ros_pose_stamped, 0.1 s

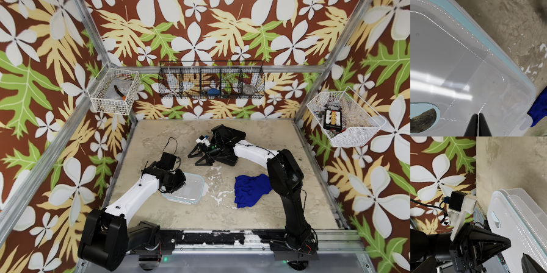R 322 128 153, -27 90 -35, 3 -35 -93, 83. L 233 180 78, 22 -39 -89, 46 -77 45, 0. Camera -104 63 864, 63 1 -78, 0 -100 -1
right_pose: {position: {x: 0.3221, y: 0.1282, z: 0.1532}, orientation: {x: -0.816, y: -0.090, z: 0.104, w: 0.561}}
right_gripper: {position: 0.0835}
left_pose: {position: {x: 0.2330, y: 0.1799, z: 0.0783}, orientation: {x: 0.938, y: 0.258, z: 0.056, w: 0.223}}
left_gripper: {position: 0.0000}

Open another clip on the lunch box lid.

right_pose: {position: {x: 0.3262, y: 0.1284, z: 0.1348}, orientation: {x: -0.824, y: -0.081, z: 0.107, w: 0.551}}
right_gripper: {position: 0.0831}
left_pose: {position: {x: 0.2106, y: 0.1934, z: 0.0638}, orientation: {x: 0.942, y: 0.264, z: 0.040, w: 0.202}}
